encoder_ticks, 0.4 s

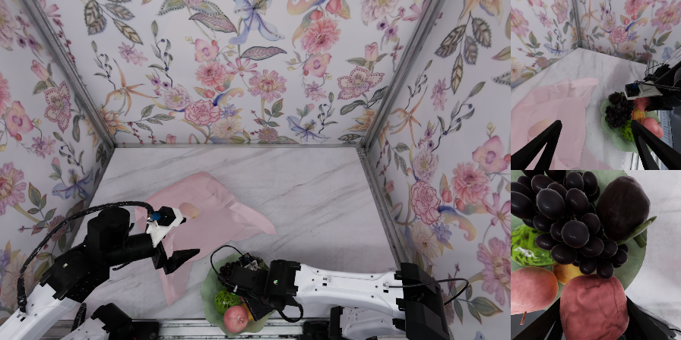R joints 76 73 50 -59 8 42, 77 -89 93, 17 9 -98, 54 -84 1, 62. L joints -32 41 44 -31 27 13, 181 103 258, 43 -80 -42, -88 -48 0, 93. Camera -127 -62 884, 64 -1 -77, 0 -100 1
2910,2878,2623,1372,2141,2528,62,1686,2519,2548,1696,2353,2199,93

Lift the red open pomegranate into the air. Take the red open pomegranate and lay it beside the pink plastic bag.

2796,2795,2700,1334,2010,2489,56,1686,2519,2548,1695,2353,2199,94
